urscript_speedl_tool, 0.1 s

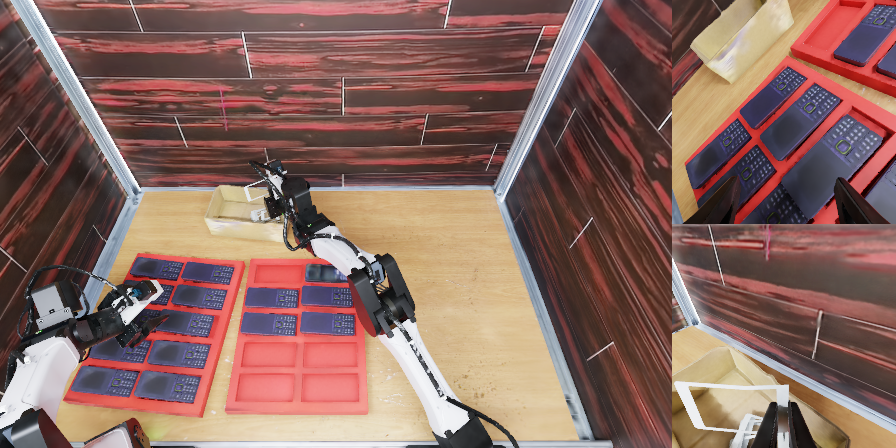R -181 734 730, -54 20 82, 84 0 55, 6. L -404 754 390, 42 61 68, 62 35 -70, 65. Camera 879, -1 77 63, 100 1 0

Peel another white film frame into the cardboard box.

speedl(in_tool([0.004, 0.000, 0.000, 0.00, 0.00, 0.00]), a=5) # right
rq_move(255) # right
speedl(in_tool([0.000, 0.000, 0.000, 0.00, 0.00, 0.00]), a=5) # left
rq_move(71) # left
